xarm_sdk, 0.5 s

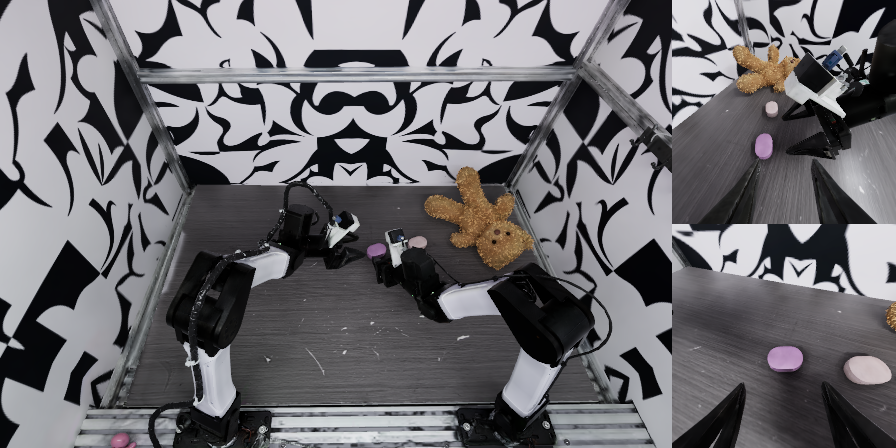R 404 -83 75, 82 30 -48, 35 -94 1, 76. L 393 5 142, 23 -91 -35, -97 -25 2, 54. Camera -115 73 879, 62 -1 -78, -1 -100 1
right.set_servo_cartesian([404.2, -83.3, 74.8, 179.3, -61.2, 21.1])
right.set_gripper_position(681)
left.set_servo_cartesian([393.4, 5.0, 141.6, 177.4, -69.2, -73.3])
left.set_gripper_position(490)

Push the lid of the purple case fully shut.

right.set_servo_cartesian([402.1, -85.2, 73.8, 179.1, -60.8, 21.1])
right.set_gripper_position(687)
left.set_servo_cartesian([393.2, 4.9, 141.6, 177.4, -69.2, -73.3])
left.set_gripper_position(499)
